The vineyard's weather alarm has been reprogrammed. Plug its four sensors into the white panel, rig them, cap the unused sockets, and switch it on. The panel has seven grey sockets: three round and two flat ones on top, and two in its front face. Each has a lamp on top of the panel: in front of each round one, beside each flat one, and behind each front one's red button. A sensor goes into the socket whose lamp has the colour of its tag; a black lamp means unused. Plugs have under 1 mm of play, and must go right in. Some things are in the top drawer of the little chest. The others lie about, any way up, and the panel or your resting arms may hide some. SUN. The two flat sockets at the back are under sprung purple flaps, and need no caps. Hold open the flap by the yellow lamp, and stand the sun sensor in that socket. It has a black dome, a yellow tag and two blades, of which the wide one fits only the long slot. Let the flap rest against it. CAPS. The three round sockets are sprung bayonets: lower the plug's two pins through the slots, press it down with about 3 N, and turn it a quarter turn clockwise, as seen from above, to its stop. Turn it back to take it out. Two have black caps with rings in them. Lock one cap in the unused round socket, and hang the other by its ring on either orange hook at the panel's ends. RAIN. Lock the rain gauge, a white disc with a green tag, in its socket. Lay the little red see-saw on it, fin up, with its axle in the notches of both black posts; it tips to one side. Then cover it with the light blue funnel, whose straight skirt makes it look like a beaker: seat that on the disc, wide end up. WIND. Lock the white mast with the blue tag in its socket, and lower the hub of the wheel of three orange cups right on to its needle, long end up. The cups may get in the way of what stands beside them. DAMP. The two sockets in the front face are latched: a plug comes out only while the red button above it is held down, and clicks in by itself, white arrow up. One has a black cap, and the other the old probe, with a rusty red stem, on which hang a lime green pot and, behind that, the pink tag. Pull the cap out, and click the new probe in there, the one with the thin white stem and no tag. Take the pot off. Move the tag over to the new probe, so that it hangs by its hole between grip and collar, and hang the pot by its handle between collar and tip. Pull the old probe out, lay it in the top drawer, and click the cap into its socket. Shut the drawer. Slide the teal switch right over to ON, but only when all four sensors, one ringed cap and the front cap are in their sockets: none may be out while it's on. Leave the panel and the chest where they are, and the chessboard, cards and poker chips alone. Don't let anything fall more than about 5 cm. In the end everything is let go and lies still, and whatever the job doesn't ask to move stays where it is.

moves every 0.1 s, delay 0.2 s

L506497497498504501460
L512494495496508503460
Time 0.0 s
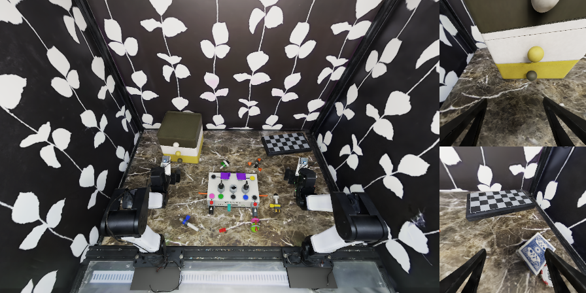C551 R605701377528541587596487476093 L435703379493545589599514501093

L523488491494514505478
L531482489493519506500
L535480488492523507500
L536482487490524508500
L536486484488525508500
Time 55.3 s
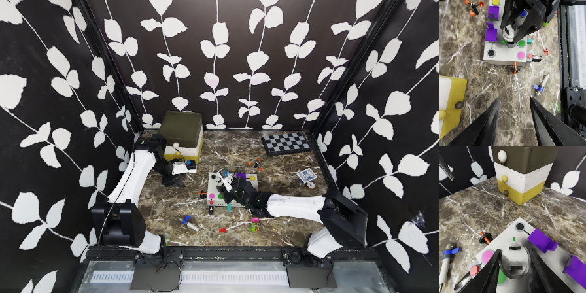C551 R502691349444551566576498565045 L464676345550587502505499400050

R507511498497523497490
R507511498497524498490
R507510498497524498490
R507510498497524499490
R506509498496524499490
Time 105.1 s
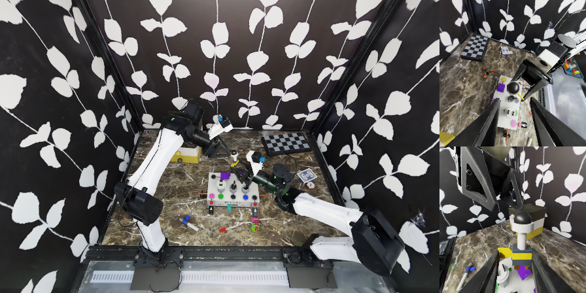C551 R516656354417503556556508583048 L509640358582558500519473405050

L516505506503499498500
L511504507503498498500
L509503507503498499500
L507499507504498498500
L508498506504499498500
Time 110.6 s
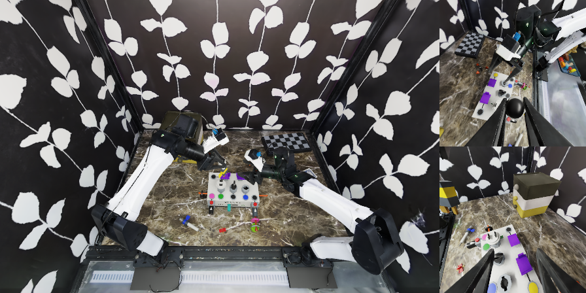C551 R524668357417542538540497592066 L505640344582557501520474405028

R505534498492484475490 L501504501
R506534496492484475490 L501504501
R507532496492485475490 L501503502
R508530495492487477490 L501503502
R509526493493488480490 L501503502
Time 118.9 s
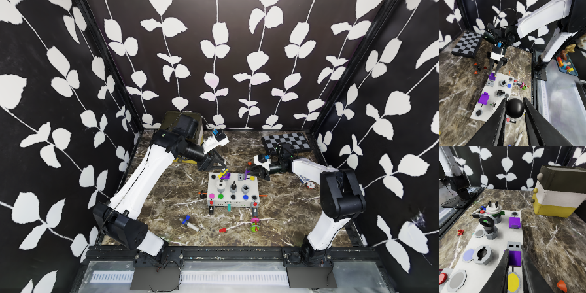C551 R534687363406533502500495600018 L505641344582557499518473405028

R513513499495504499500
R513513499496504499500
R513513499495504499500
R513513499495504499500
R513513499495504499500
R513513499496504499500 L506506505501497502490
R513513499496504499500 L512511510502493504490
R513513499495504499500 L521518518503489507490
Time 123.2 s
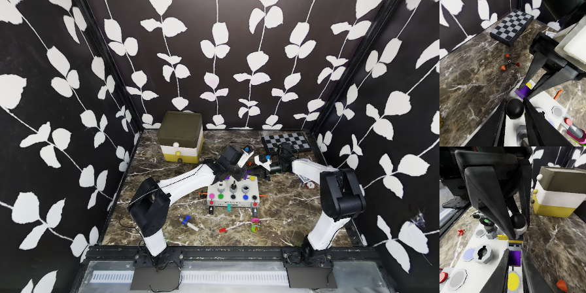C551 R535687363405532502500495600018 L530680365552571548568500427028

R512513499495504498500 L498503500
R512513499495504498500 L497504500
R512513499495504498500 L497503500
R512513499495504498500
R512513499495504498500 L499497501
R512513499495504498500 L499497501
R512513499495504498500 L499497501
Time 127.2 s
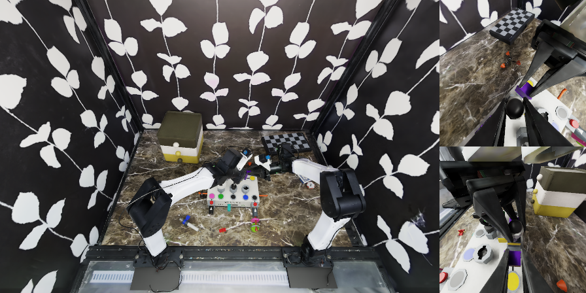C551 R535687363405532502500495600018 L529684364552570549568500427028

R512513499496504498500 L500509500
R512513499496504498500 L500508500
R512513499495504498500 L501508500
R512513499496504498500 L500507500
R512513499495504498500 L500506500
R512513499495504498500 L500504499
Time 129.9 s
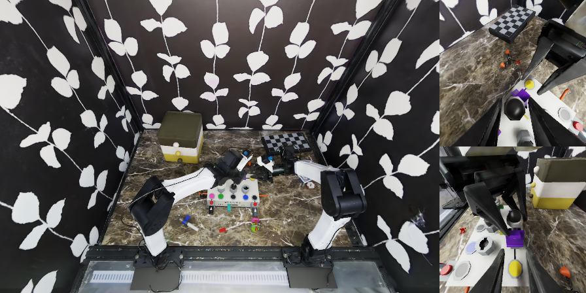C551 R539691363406534504504501600033 L529687364552570549568500427044

R522488501 L479466481501500499500
R514486502 L478458479503502499492
R506488500502498502500 L476460477503503500492
R500491496500498503500 L476474474501508507504
R499491498501498503500 L474488471499513513508
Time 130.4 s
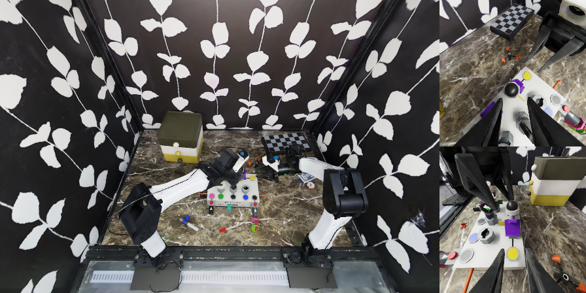C551 R546690363407536505505500600033 L523680359551571548568500427039

R498491500501499503500 L474497468498517517505
R498491501501499503500 L475495466498520518500
R498491502501499503500 L476489467499521517500
R499493502 L476485467499522517500
R499496501 L476485467499522517500
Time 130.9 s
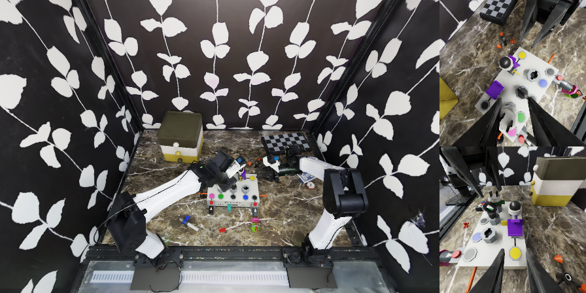C551 R546690362407536504504500600033 L514679349543582538555509417044

L474487465499522517500
L474489464498523517492
L473489464498523518492
L473489466499522518495
L472489466499522518500
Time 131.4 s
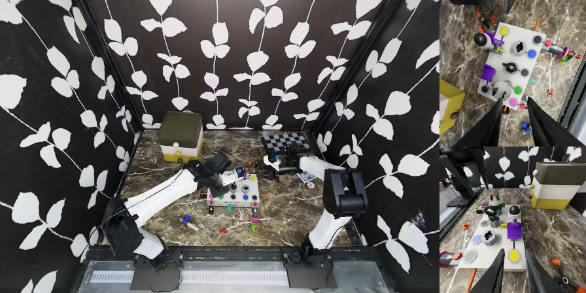C551 R545688363406534503503499600033 L505679338531592525530515406039

L470493466499521519500
L469495467500521519500
L469504468500521519500
L468512469499520519500
L467523470499519518500
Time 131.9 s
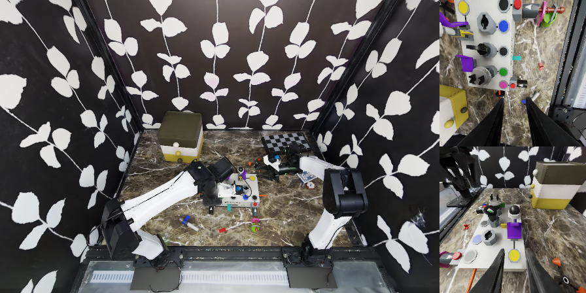C551 R545688363406534503503499600033 L497679326514598515500515401037

L469529472499517518500
L475524478499515514500
L480524483500513512500
L482526485501512510500
L483529484501512510500
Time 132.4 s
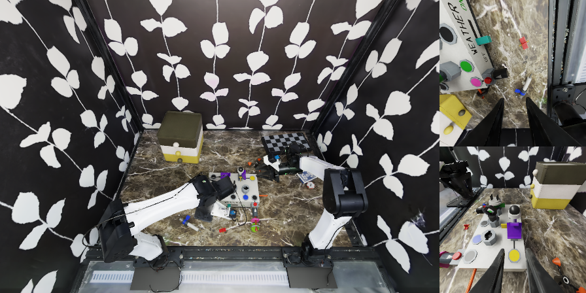C551 R545688363406534503503499600033 L488690315494599510475508403037

L488521489501510507500
L491516492501508505500
L493514494501507504500
L492515493501507505500
L492514493500506505500
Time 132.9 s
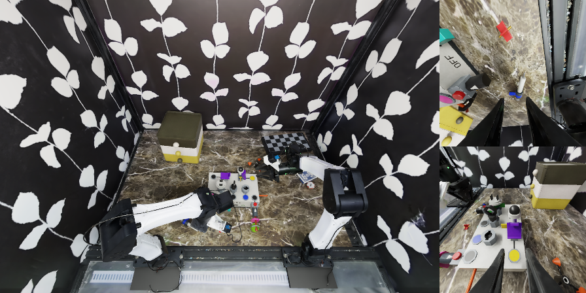C551 R545688363406534503503499600033 L483701310485598511463504407037

L493511494500505505500
L494509495500504504500
L494508495500504504500
L493507496500504504500
L492507495500504504500
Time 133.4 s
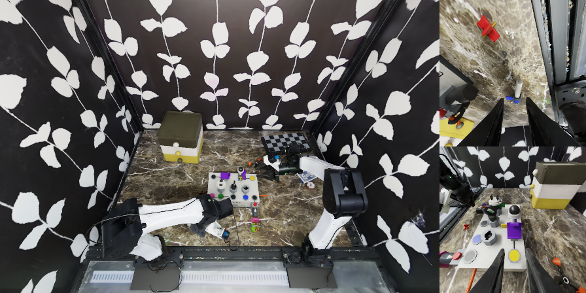C551 R545688363406534503503499600033 L481707308481598512457503410037

L492507495499504505500
L493504496499503504500
L495502497499502503500
L495500498
L495499498
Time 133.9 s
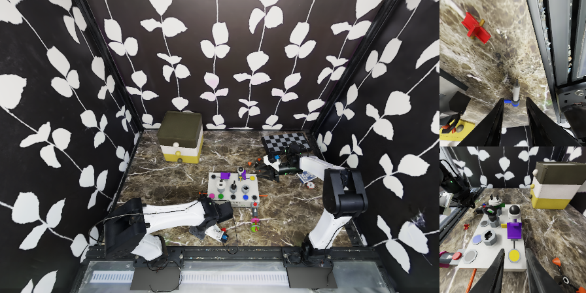C551 R545688363406534503503499600033 L480710307479597512454501411037

L494499498500501503500
L494499497500501503500
L494499497
L494499498
L495499499
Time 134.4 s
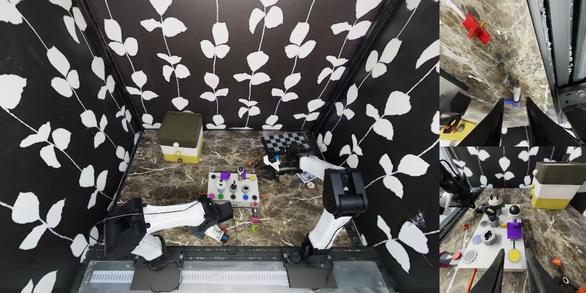C551 R545688363406534503503499600033 L480710306479597513453502412037

L497499499
L498499499
hold
hold
hold
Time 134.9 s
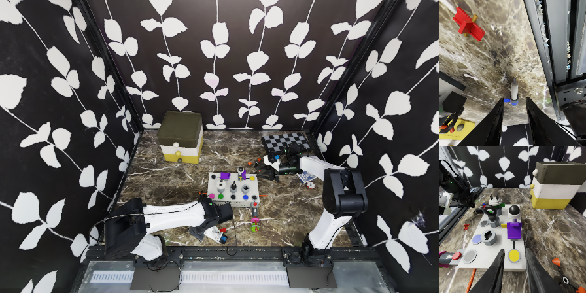C551 R545688363406534503503499600033 L479710306477597512453500412037

hold
L502509503501500498500
L502516505501500497500
L503517506501501496500
L505517507501501496500
L505515508501500496500
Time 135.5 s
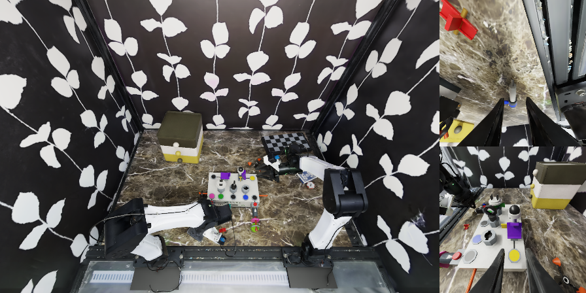C551 R545688363406534503503499600033 L477712305476596512453499412037

L504515507501500497500
L504513506
L504511506
L502510505501500499500
L500510504500500500500
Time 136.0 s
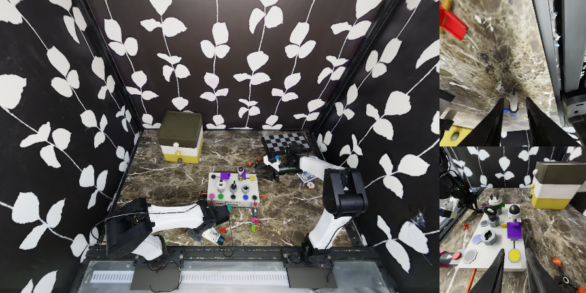C551 R545688363406534503503499600033 L477717306478597513452501412037

L498509503
L499507503
L501505503
L503503503
L503502504
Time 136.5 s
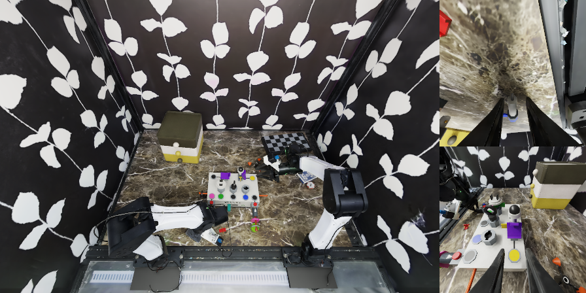C551 R545688363406534503503499600033 L475720306477597512452500412037

L503502503
L503502503
L502502503
L501502502500500500470
L501501501500500500470
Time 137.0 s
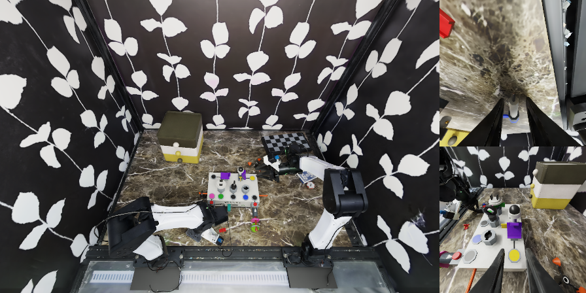C551 R545688363406534503503499600033 L476720307478597513452501412037

L501500500500500500485
L501500500500500500494
L501500500500500500494
L501500500500500500494
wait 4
L501491500
L501483500
L506470503502496496490
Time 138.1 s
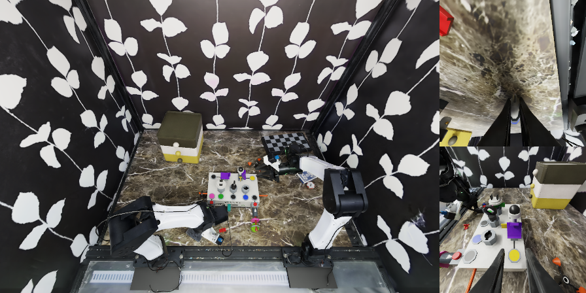C551 R545688363406534503503499600033 L476720307478597513452501412014

L510459506504492492490
L514453509507487487490
L515452511508484485490
L514454511508481484490
L515455512508480484490
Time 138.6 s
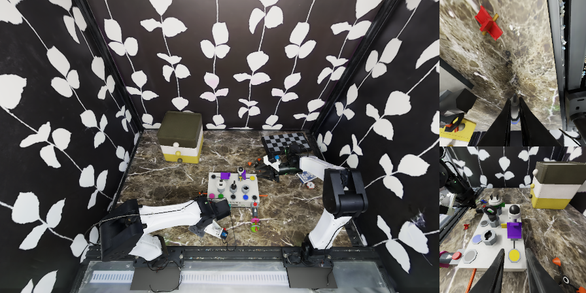C551 R545688363406534503503499600033 L481709310486598517457510410014

L517455513508480482490
L518454514509479481490
L519453515510479480490
L520452515510479480490
L520454516511479480490
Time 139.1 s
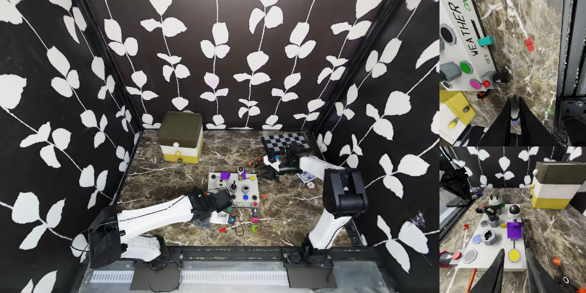C551 R545688363406534503503499600033 L489693315502597525481525405014

L520456516512478480490
L520459515512478479490
L522460516513478478490
L523462517514478476490
L525463518514478475490
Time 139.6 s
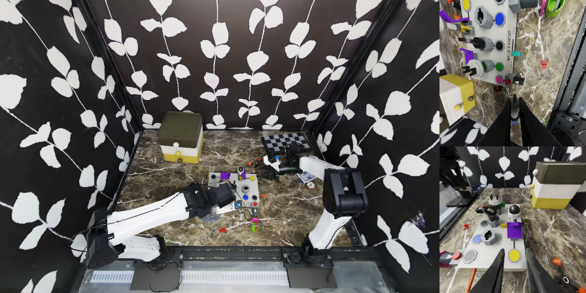C551 R545688363406534503503499600033 L496681320513592537509536407014

L526466518515477474490
L527467519515477473490
L528471518515477473490
L527475518515477473490
L527479517515477473490
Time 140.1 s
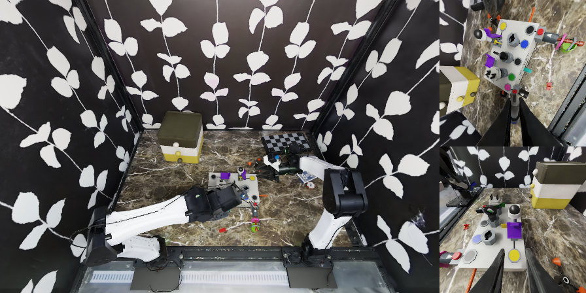C551 R545688363406534503503499600033 L504674323521582553537543418014

L526483517515477474490
L524485517514476474490
L524485517514476474490
L523483516515476473490
L522483516515476473490
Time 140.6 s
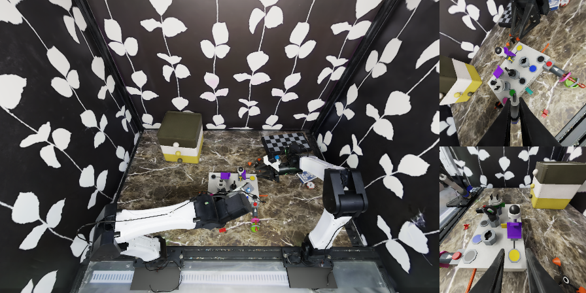C551 R545688363406534503503499600033 L514671327525568569564541435014

L521482515515476473490
L520482515515476473490
L520480514515476472490
L521476514516477471490
L521472514516477470490
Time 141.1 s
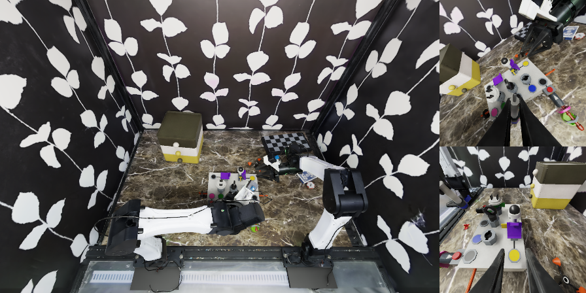C551 R545688363406534503503499600033 L522672330520553582585533458014

L520471513516477470490
L518473516516477472490
L516477518515478473490
L509482524512483479490
L503486527510488484490
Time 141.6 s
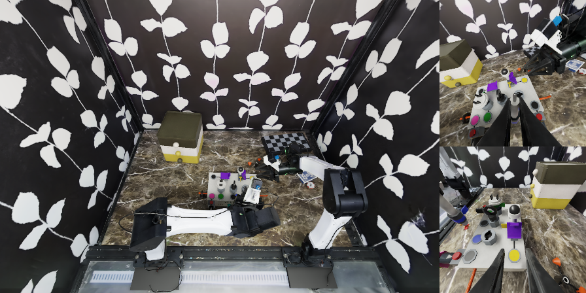C551 R545688363406534503503499600033 L531671334511537592597514483014

L498486529508491488490
L498488526507493491490
L499493520505496495490
L499497515504497497490
L499497511504498498490
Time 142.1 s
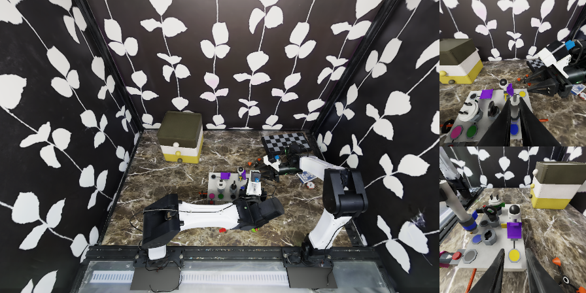C551 R545688363406534503503499600033 L534669343505530595600500494014

L499499508503498498490
L499502507503498498490
L499505506502498498490
L498506506
L499503505
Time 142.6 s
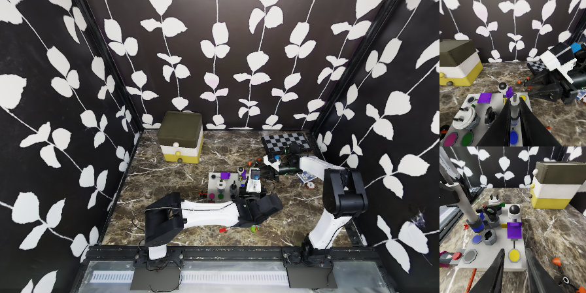C551 R545688363406534503503499600033 L534670346504528596600500495014

L499500504
L499498504
L498498503
L498498503
L498498503
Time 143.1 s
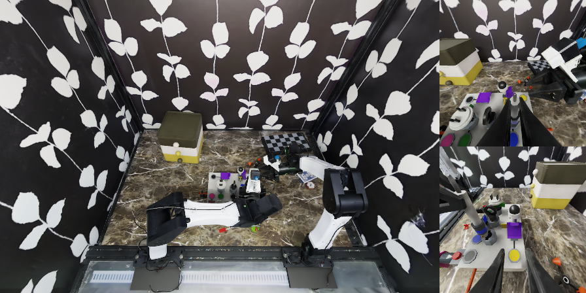C551 R545688363406534503503499600033 L534672347504527596600500496014

L498498503
L498498502
L499498501
L499498500
L499498500
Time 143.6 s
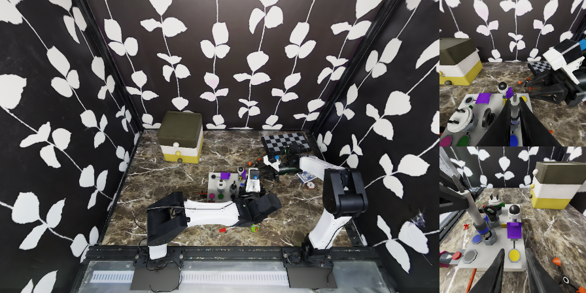C551 R545688363406534503503499600033 L534672348504527596600498496014

L499498500
L499498500
L499498500
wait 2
L499499500
L499500500
L498501500
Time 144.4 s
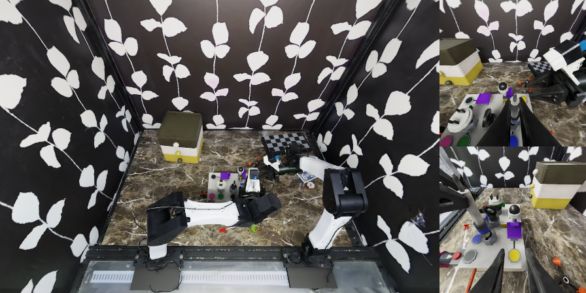C551 R545688363406534503503499600033 L533672348503526596600498497014

L497502500
L498502500
hold
hold
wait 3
L499502499
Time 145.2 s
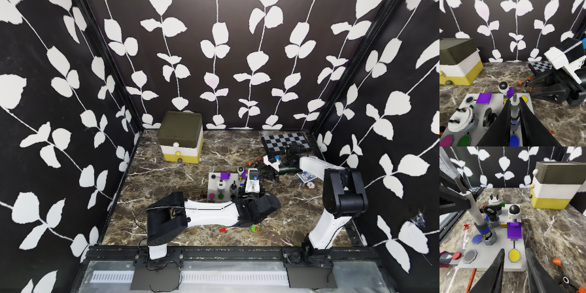C551 R545688363406534503503499600033 L533672348503526596600499497014

L500504498500501499490
L500506498
L501507498
L501507500
L502509501
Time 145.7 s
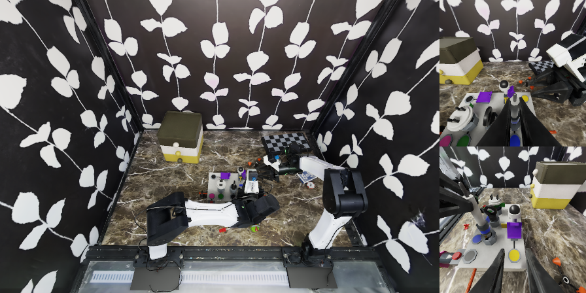C551 R545688363406534503503499600033 L533674348503526596600498497014

L502508501
L502510500499501502490
L502513500498501503490
L502514500498501504490
L502516499498501505490
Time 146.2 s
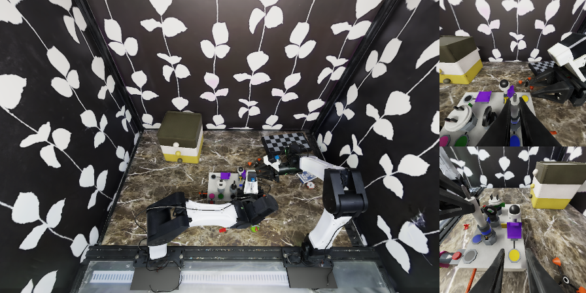C551 R545688363406534503503499600033 L532675348504525597600497497014

L501518499497502505490
L501517499498502505490
L501516499498502505490
L501515499497501505490
L501515499497501505490
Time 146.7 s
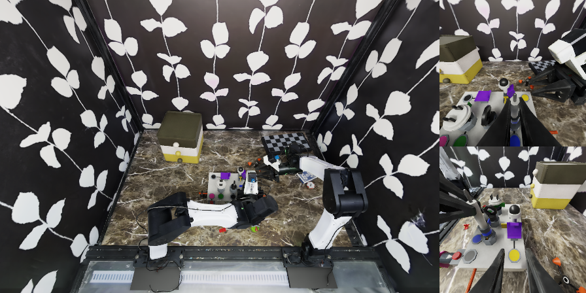C551 R545688363406534503503499600033 L532676348504525597600497497014

L501515499497501505490
L501515499497501505490
L501514499497501505490
L500510499498501504490
L500508499498501503490
L500508499498501503490
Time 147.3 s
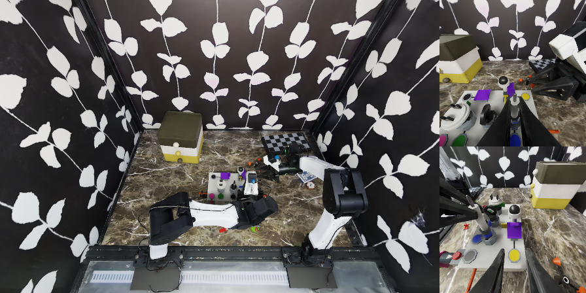C551 R545688363406534503503499600033 L533678348503526597600499497014

L500507499498501503490
L500507499498501503490
L500508497498502503490
L500508498499509503490
L499508499499516503490
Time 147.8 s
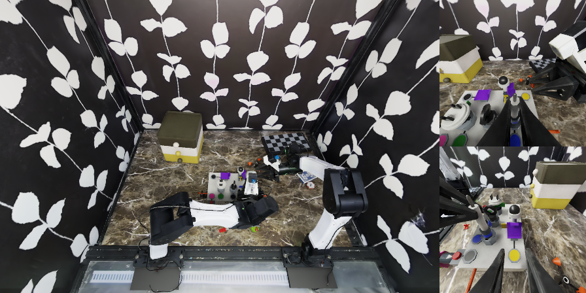C551 R545688363406534503503499600033 L533678348503526597600499497014

L499508499498522503490
L501508499498526505490
L502509499499527507490
L502510498500528508490
L502510497500529508490
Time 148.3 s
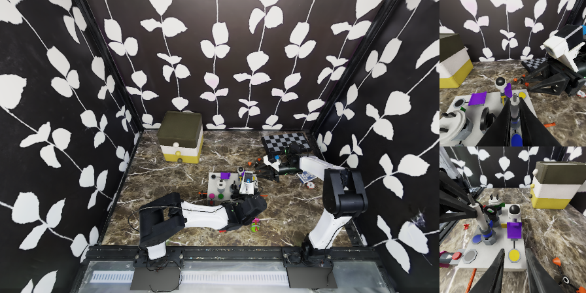C551 R545688363406534503503499600033 L532677348520525595598495480014

L502511497500529508490
L501511496500528508490
L501512495500528507490
L501512495499528507490
L500513494499528506490
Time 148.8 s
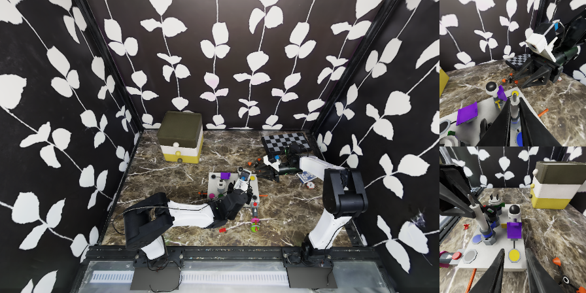C551 R545688363406534503503499600033 L533677348550526583586496450014

L500513494499528506490
L499514493500527506490
L499514493500527506490
L499514492500527506490
L498514492500527505490
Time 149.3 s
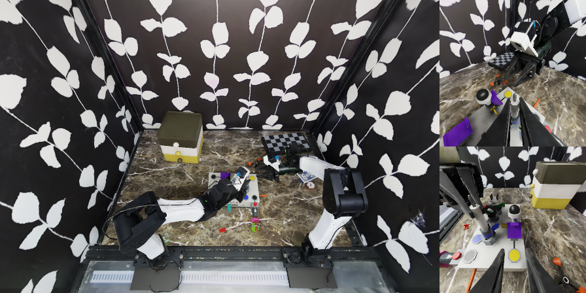C551 R545688363406534503503499600033 L533677348574526562565496424014

L498514492500526505490
L499512492501526505490
L499511492501526505490
L499511492501526504490
L498510492500526504490
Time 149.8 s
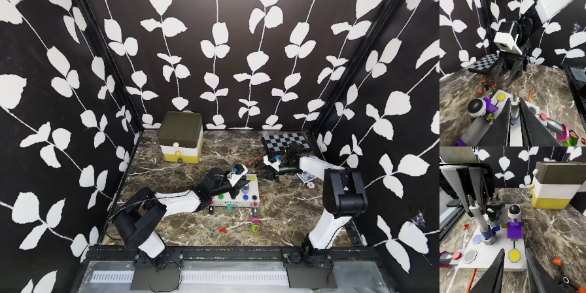C551 R545688363406534503503499600033 L533677348590525536538496408014

L498510493501526504490
L498509492501526504490
L497511489500524503490
L496512486499522503490
L495511487499520503490
